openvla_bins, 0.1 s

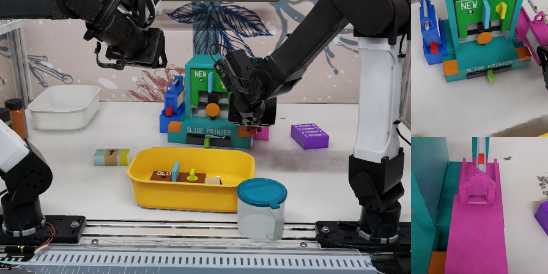R 116 -51 1115, 18 13 98, 98 7 -19, 34. L -101 -149 936, 36 22 91, 91 15 -39, 36. Camera 467, 0 -93 -37

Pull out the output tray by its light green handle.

129 128 129 128 128 128 61 128 128 128 128 128 128 96
